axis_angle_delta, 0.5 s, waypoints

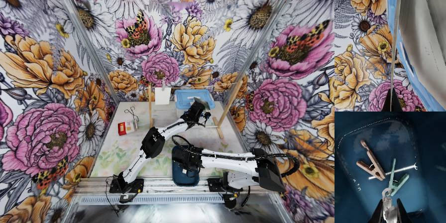R 100 -65 64, 11 3 -99, -30 -95 -6, 19. L 494 -173 243, 94 -30 -15, -3 37 -93, 2. Camera -67 58 795, 65 -1 -76, -1 -100 0

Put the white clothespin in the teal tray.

right position: -0.8 0.5 -2.3; rotation: 0.37 0.93 -0.04 2.2; gripper: 1.5
left position: 0.2 0.3 -0.3; rotation: 0.09 -0.74 0.66 3.0; gripper: 0.0
